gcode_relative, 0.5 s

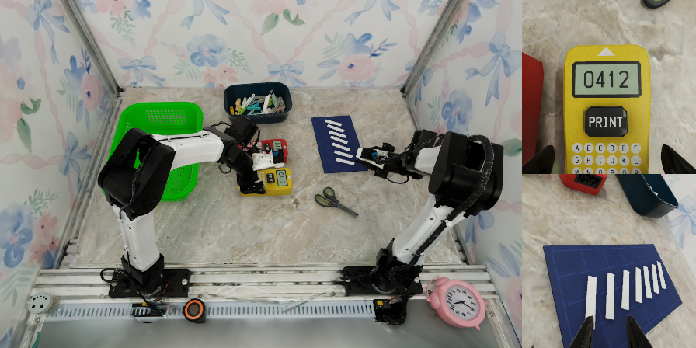R 375 -307 63, 56 67 -49, 79 -26 55, 26. L 299 13 57, 7 -50 -86, -100 -9 -3, 88. Camera -182 29 842, 53 -2 -84, -1 -100 1

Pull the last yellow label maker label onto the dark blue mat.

T1 G91 G1 X-17.6 Y-21.5 Z61.4 A-0.3 B-0.6 C-0.1 S25.8
T2 G91 G1 X-11.0 Y16.8 Z62.0 A-0.3 B-0.6 C0.0 S88.2
